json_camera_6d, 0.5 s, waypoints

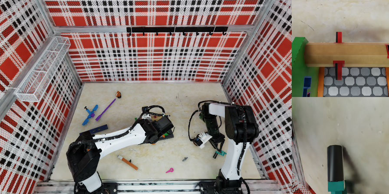R 402 288 859, 29 94 15, -12 -12 98, 30. L 2 157 822, -13 -5 99, 98 -18 12, 20. Camera 886, 0 -64 -77
{"right": {"position": [0.402, 0.288, 0.859], "rotation": [-0.949, 0.304, -0.082, -0.124, -0.123, 0.985], "gripper": 0.030}, "left": {"position": [0.002, 0.157, 0.822], "rotation": [-0.169, -0.983, -0.072, 0.976, -0.177, 0.124], "gripper": 0.020}}

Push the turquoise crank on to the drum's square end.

{"right": {"position": [0.408, 0.309, 0.860], "rotation": [-0.950, 0.301, -0.078, -0.121, -0.126, 0.985], "gripper": 0.030}, "left": {"position": [0.002, 0.157, 0.822], "rotation": [-0.168, -0.983, -0.071, 0.976, -0.176, 0.124], "gripper": 0.021}}
